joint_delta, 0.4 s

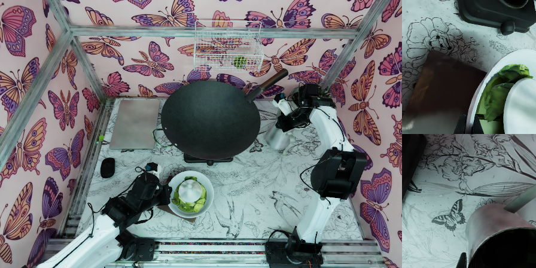R joints -4 117 108 -62 -17 -30, 472 -290 160, 33 28 -90, 49 -87 -9, 5. L joints -34 42 23 -28 3 -40, 196 159 109, 53 -43 -73, -6 -88 48, 5. Camera -92 47 937, 55 0 -84, 2 -100 2

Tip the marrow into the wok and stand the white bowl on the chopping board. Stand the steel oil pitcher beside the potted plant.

R500495487509501499495 L503498503501500503495
